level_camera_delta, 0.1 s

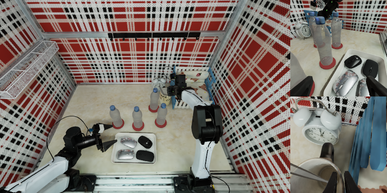R 186 669 613, -14 70 70, 98 -1 19, 10. L -182 645 268, 90 18 40, 40 0 -92, 85. Camera 796, 0 77 64, 100 0 0

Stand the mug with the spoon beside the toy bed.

R494470509513497503490 L500500500500500500501
